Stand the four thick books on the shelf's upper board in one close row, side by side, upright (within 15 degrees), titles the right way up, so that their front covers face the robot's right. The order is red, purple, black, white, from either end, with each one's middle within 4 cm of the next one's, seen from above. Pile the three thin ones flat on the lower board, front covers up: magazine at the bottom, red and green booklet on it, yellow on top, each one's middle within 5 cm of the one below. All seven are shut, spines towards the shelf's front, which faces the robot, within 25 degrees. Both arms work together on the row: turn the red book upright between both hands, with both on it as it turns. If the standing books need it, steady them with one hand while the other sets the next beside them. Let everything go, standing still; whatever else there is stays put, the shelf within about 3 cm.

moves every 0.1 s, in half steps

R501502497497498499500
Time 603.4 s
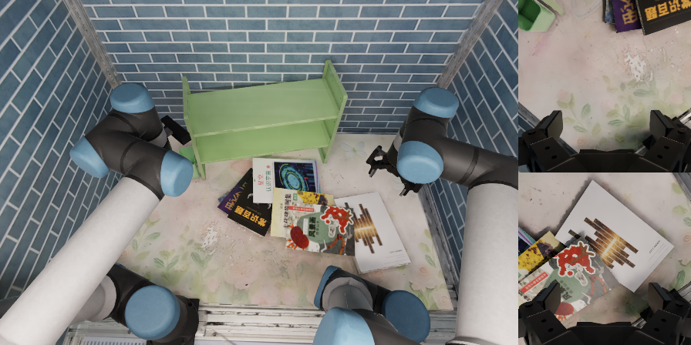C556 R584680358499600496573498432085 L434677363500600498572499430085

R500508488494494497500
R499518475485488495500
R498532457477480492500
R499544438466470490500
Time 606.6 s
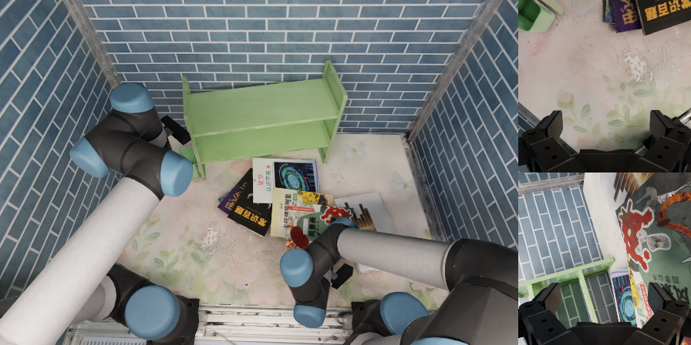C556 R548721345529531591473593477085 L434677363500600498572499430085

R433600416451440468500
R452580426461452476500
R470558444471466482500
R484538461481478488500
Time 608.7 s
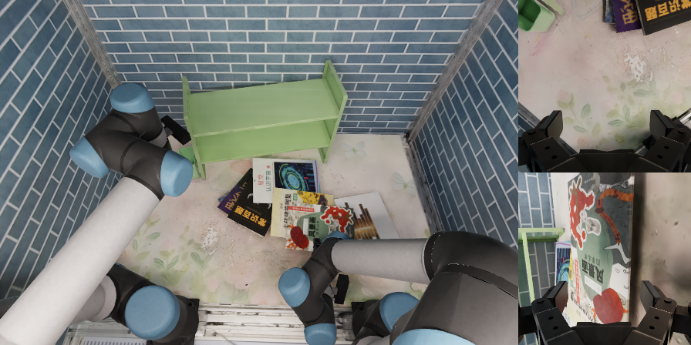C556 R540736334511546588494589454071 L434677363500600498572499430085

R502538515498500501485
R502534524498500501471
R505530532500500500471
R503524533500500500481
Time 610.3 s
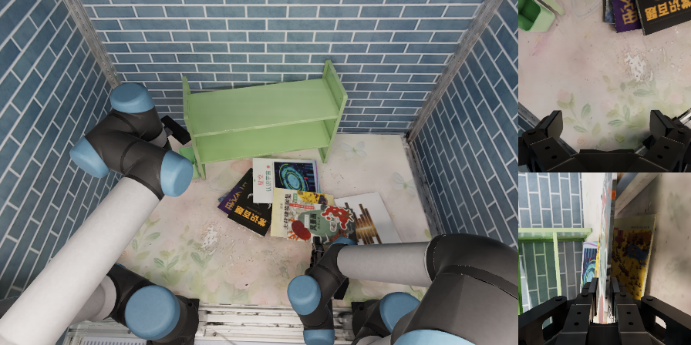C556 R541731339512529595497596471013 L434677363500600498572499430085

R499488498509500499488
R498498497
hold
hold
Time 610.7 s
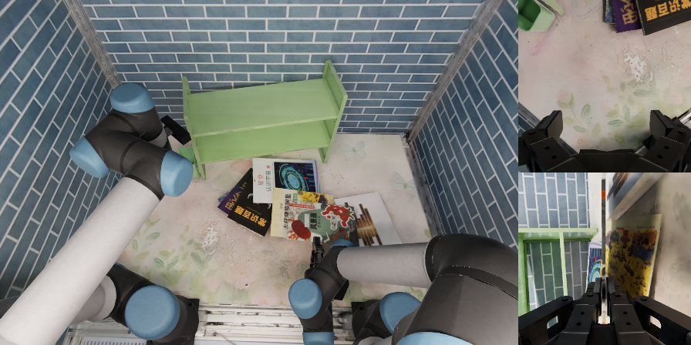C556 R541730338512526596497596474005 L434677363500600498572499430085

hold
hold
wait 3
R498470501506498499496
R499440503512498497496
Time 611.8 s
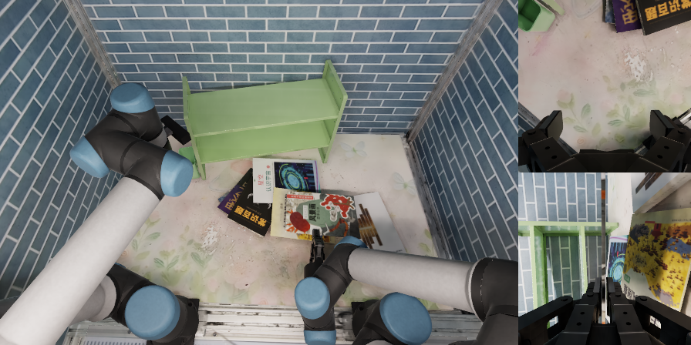C556 R539716341509520598498598480005 L434677363500600498572499430085

R447344579510480501496
R457378566507484500496
R457378569507484500496
R454374573507484500496
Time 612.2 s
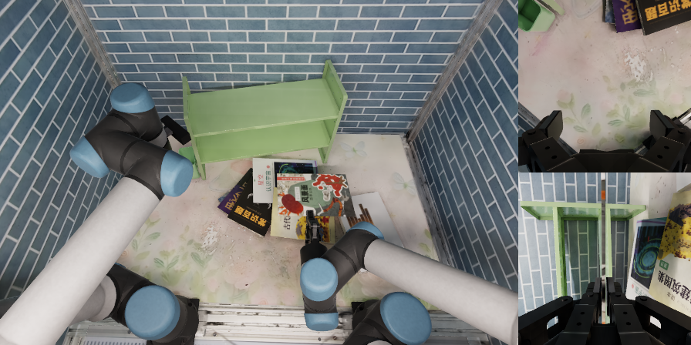C556 R533703349502517598500598483005 L434677363500600498572499430085

R448364581507482500496
R442352587507480500496
R457382569505484501496
R455378570505484501496
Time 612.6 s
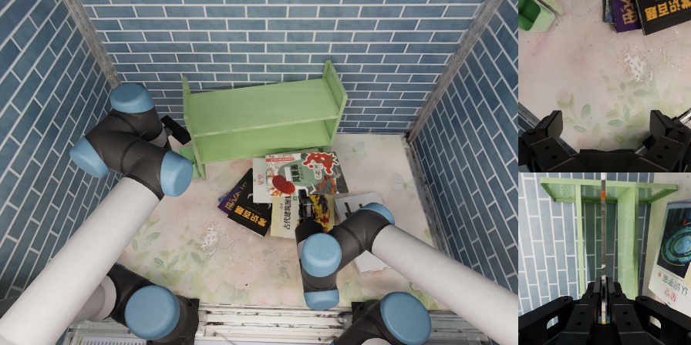C556 R526686359494515599501599485005 L434677363500600498572499430085

R454374573505482501496
R449364580507480500496
R459388565505484501496
R473418546504490500496
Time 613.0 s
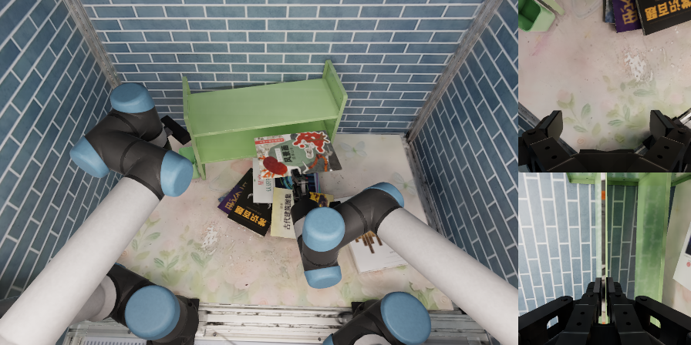C556 R520673367486514598502599486005 L434677363500600498572499430085

R486448527504494500496
R495470515
R498482508
R501486506
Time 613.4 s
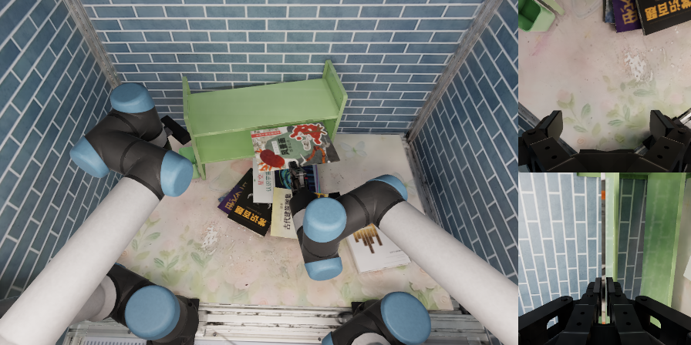C556 R519669369485513598502599487005 L434677363500600498572499430085

R500490504
R501492502
R501496502
hold
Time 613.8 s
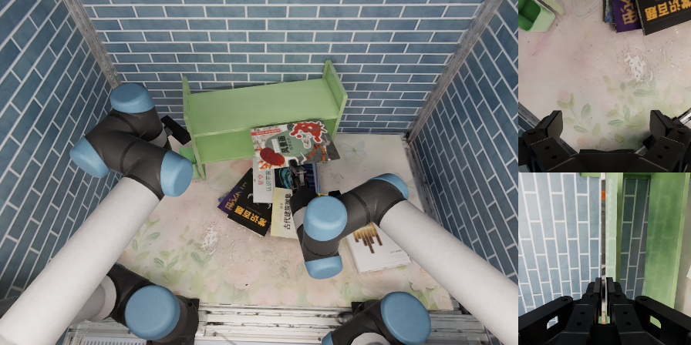C556 R519668370485512598502599488005 L434677363500600498572499430085

hold
hold
hold
hold
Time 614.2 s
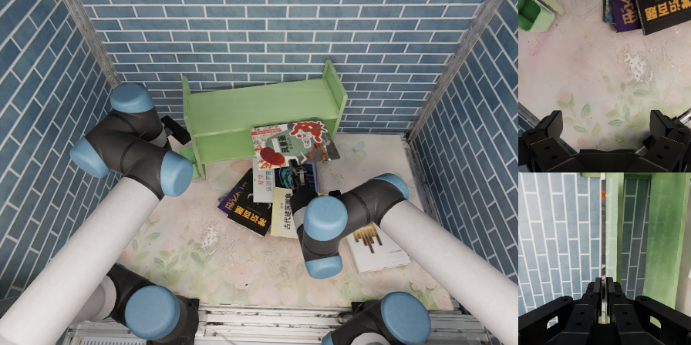C556 R519667370485512598502599488005 L434677363500600498572499430085

hold
hold
hold
hold
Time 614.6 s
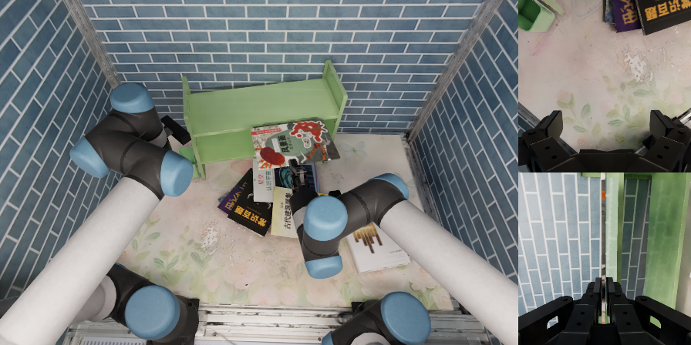C556 R519667370485512598502599488005 L434677363500600498572499430085

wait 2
R493500516
R472498560
R444498623501502502496
R417506684
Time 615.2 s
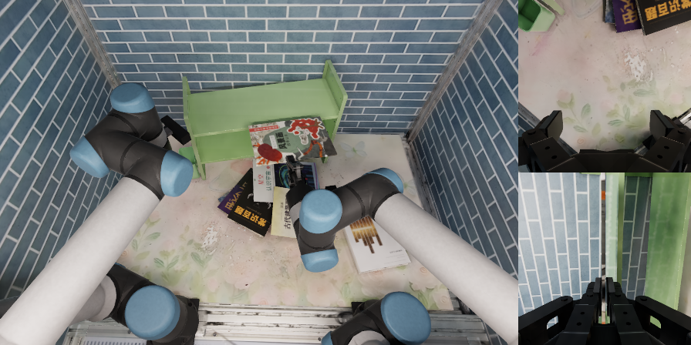C556 R517668373485512598502599488005 L434677363500600498572499430085

R401522728504502502496
R419522688
R425536682
R441536645
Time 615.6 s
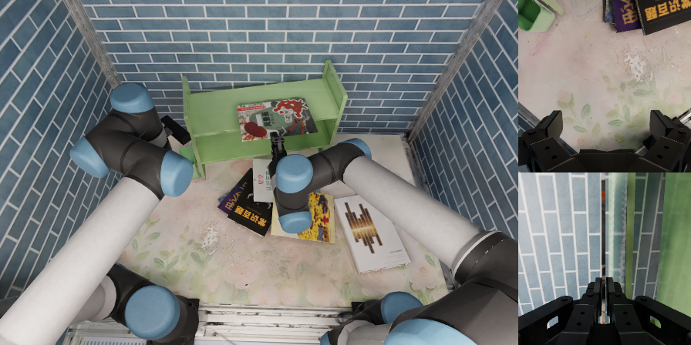C556 R506670399486511598501599489005 L434677363500600498572499430085

R459528605
R475518568
R485508539
R493502520
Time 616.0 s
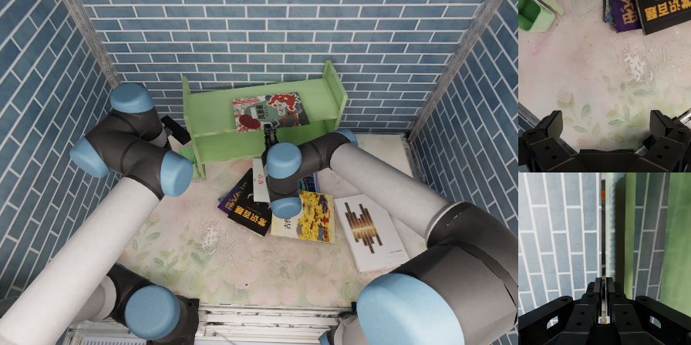C556 R502673409486511598501599489005 L434677363500600498572499430085

R495500512
R498498508
R500498507
R500498504
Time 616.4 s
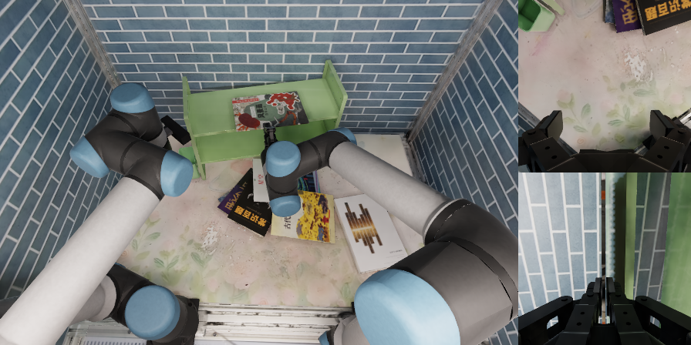C556 R502673410486511598501599490005 L434677363500600498572499430085

hold
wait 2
R499500498495500499496
R499498498487500498496
R500500500475500496514
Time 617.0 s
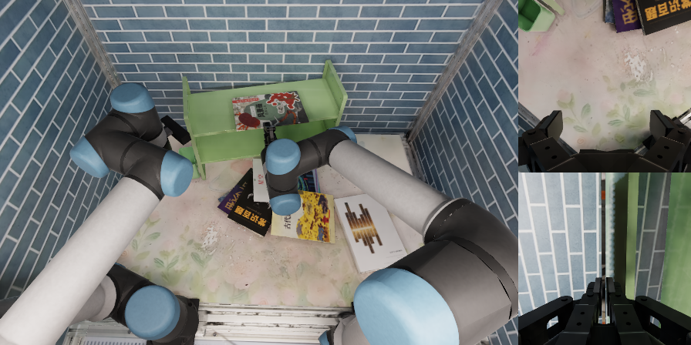C556 R502673410486512598502599488005 L434677363500600498572499430085

R500502500464500493505
R499508503457500493510
R499514503449500492510
R500520500452500493507
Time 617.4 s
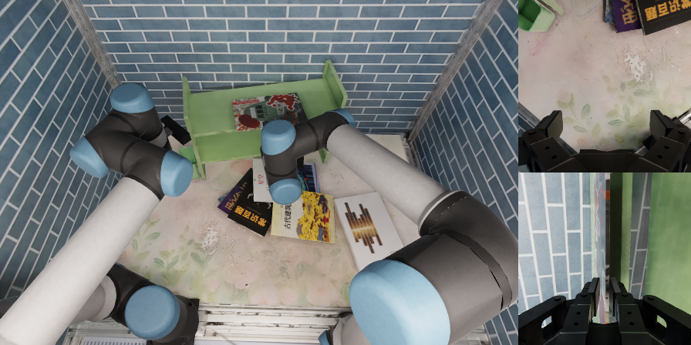C556 R502673410486527595504596474012 L434677363500600498572499430085

R501524497455500494507
R502520487467500496509
R503514482480500498508
R505508476490500499505
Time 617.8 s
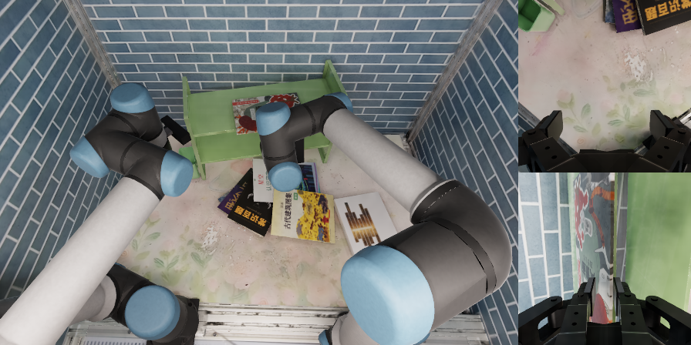C556 R502676410487543589507590457020 L434677363500600498572499430085

R504504475
R504502475
R504500475
R504500475
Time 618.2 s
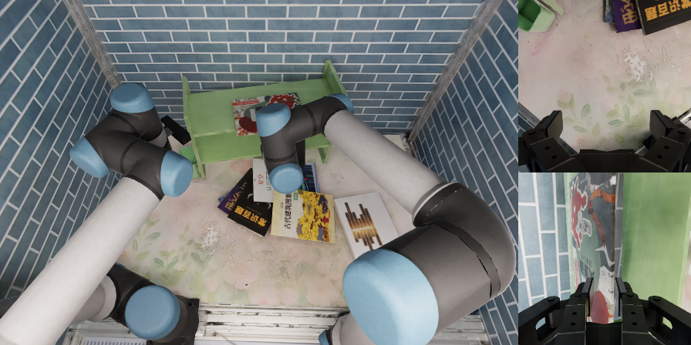C556 R502676407487544589507590456022 L434677363500600498572499430085

R502500476
R503502477
R503502477
R502502480
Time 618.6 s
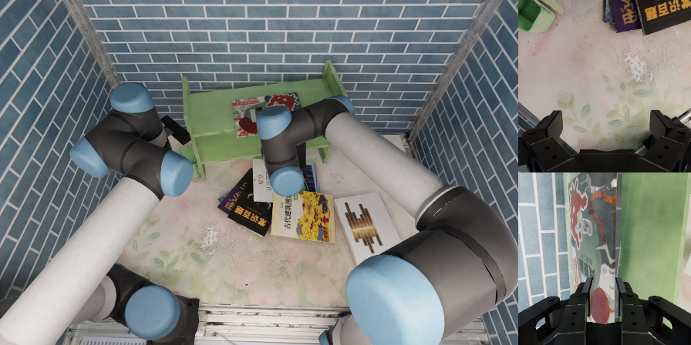C556 R503676405487544589507590456022 L434677363500600498572499430085

R502502480
R502500483
R502500483
R502500483
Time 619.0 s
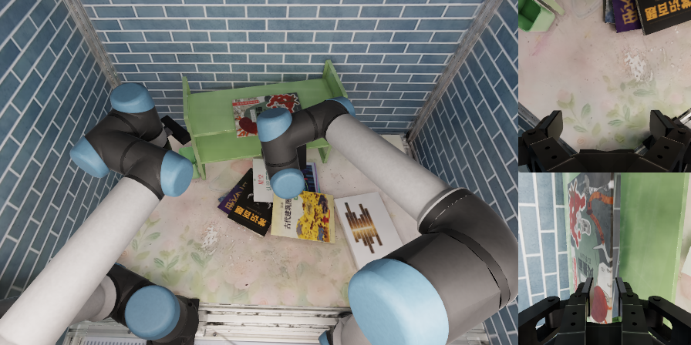C556 R503676404487544589507590456022 L434677363500600498572499430085

R503502485
R503502485
R503502485
R501502486
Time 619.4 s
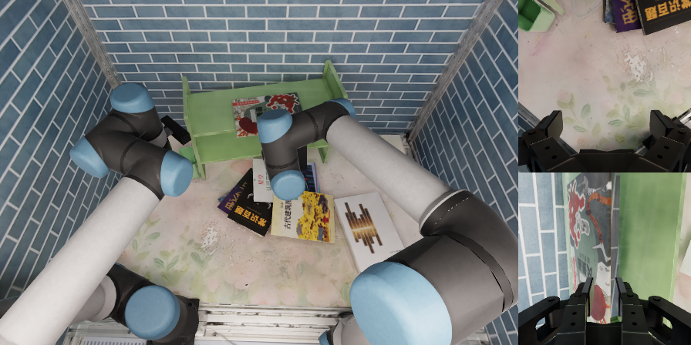C556 R503676403487544589507590456022 L434677363500600498572499430085

R501502486
R501502486
R501500486
R503500485
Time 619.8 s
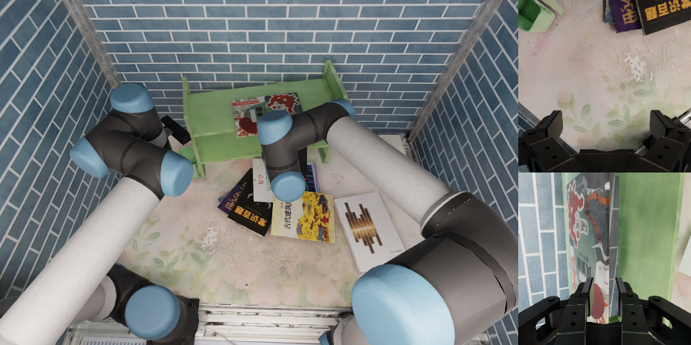C556 R503676402487544589507590456022 L434677363500600498572499430085

R502500487
R502502487
R501502490
R499502491
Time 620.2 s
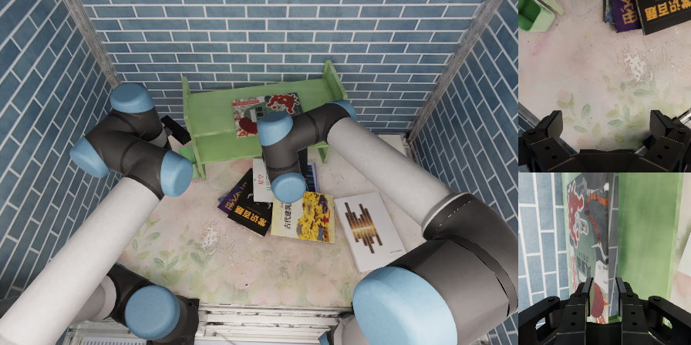C556 R503676401487544589507590456022 L434677363500600498572499430085

R500502493
R500502493
R501502495
R500502496
hold
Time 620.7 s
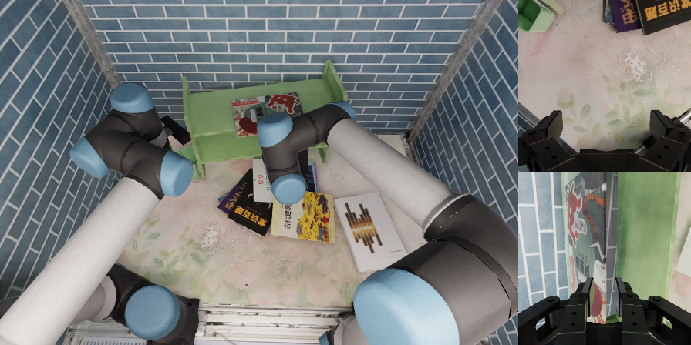C556 R503676401487544589507590456022 L434677363500600498572499430085

hold
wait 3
R498518492498502501500
R489570465495506503500
R482642418491512508500
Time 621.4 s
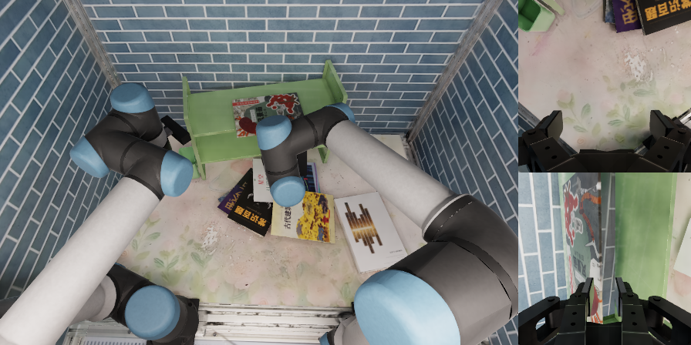C556 R503679399487545589506589456022 L434677363500600498572499430085

R486718360488520511500
R490692374490518510500
R511728327491522512500
R514668365493516508500
